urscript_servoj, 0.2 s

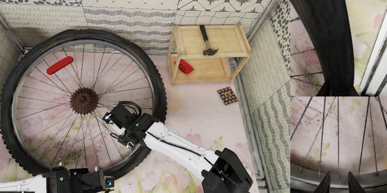R joints 52 98 74 -48 8 -13, 258 -25 112, 28 15 -95, 86 -48 18, 31. L joints -75 70 38 -52 -15 11, 88 131 60, 23 -3 -97, -97 -9 -23, 28. Camera 5 -56 881, 48 -3 -88, 2 -100 4
servoj([0.9023, 1.7109, 1.2931, -0.8353, 0.1406, -0.2340]) # right
rq_move(169) # right
servoj([-1.3011, 1.2247, 0.6596, -0.9163, -0.2570, 0.1956]) # left
rq_move(178) # left

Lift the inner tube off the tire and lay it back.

servoj([0.8992, 1.7201, 1.2608, -0.7955, 0.1435, -0.2388]) # right
rq_move(166) # right
rq_move(192) # left
